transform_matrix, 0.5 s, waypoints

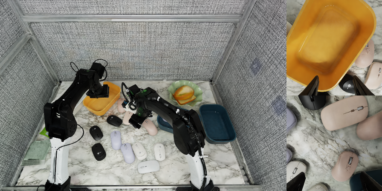R 348 -35 100, 11 11 -99, 84 -53 3, 88. L 498 190 127, 28 -4 -96, 2 -100 5, 58. Camera -124 -49 880, 64 -1 -77, -1 -100 0
right matrix: 0.524 0.845 0.108 0.348 0.838 -0.534 0.112 -0.035 0.152 0.032 -0.988 0.100; gripper: 0.088
left matrix: 0.959 0.022 0.281 0.498 0.034 -0.999 -0.039 0.190 0.280 0.046 -0.959 0.127; gripper: 0.058

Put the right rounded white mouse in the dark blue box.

right matrix: 0.964 0.219 0.149 0.220 0.214 -0.976 0.046 -0.119 0.156 -0.013 -0.988 0.103; gripper: 0.089
left matrix: 0.872 0.090 0.482 0.466 0.046 -0.994 0.103 0.089 0.488 -0.068 -0.870 0.097; gripper: 0.084
